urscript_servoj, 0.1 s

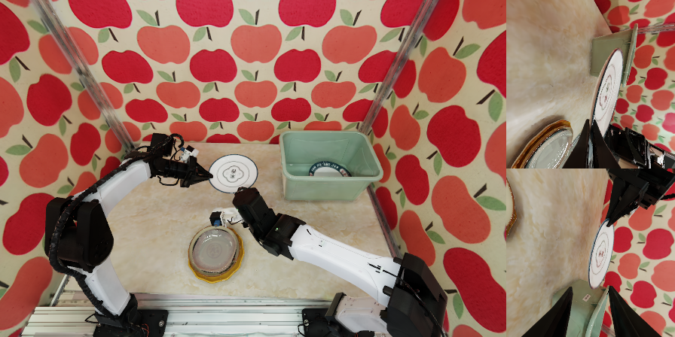R joints 52 80 57 -10 27 -74, 313 -25 205, 81 30 -49, 46 17 87, 50. L joints -9 109 88 -39 53 -35, 414 98 180, 16 -84 -52, 9 -51 86, 5. Camera -54 -55 793, 63 0 -77, 0 -100 0
servoj([0.9063, 1.4012, 0.9899, -0.1677, 0.4630, -1.2829]) # right
rq_move(118) # right
servoj([-0.1568, 1.8952, 1.5391, -0.6885, 0.9318, -0.6068]) # left
rq_move(242) # left

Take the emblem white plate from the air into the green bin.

servoj([0.8779, 1.4484, 1.0003, -0.1262, 0.4409, -1.2983]) # right
servoj([-0.1568, 1.8952, 1.5391, -0.6885, 0.9318, -0.6037]) # left
rq_move(255) # left
